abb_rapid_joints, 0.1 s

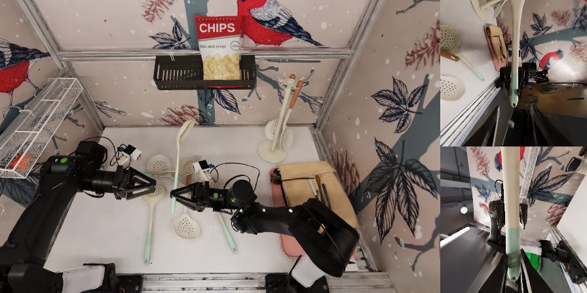R joints 49 90 37 71 -41 92, 190 72 292, -1 97 24, 17 24 -96, 19. L joints 0 73 72 -81 75 1, 204 139 316, 3 -96 -27, -16 -27 95, 45. Camera -113 -56 874, 64 0 -77, -1 -100 0
T_ROB_R: MoveAbsJ [49.0,90.1,36.8,71.4,-40.7,92.3], vmax, fine, tool0;
T_ROB_R: g_MoveTo 19.1;
T_ROB_L: MoveAbsJ [-0.5,72.6,72.2,-81.3,74.6,1.5], vmax, fine, tool0;
T_ROB_L: g_MoveTo 45.4;

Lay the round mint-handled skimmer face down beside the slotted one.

T_ROB_R: MoveAbsJ [49.0,90.1,36.8,71.3,-40.7,92.3], vmax, fine, tool0;
T_ROB_R: g_MoveTo 0.0;
T_ROB_L: MoveAbsJ [-3.3,71.4,70.3,-70.9,73.7,-8.7], vmax, fine, tool0;
T_ROB_L: g_MoveTo 46.0;
